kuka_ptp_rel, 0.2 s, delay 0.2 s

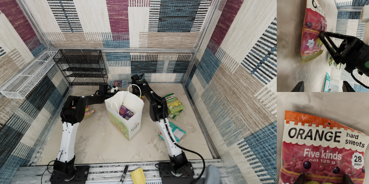R joints 23 153 146 -59 10 23, 570 -104 46, 42 -1 -91, -5 -100 -1, 49. L joints -15 137 94 9 57 -60, 514 20 79, 21 -93 -31, 7 -30 95, 51. Camera -109 -69 807, 68 -3 -73, -4 -100 1

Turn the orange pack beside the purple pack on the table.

R: PTP_REL {A1 0.00, A2 0.40, A3 0.81, A4 -0.57, A5 -0.09, A6 0.11}
R: GRIP(49.9)
L: GRIP(51.8)
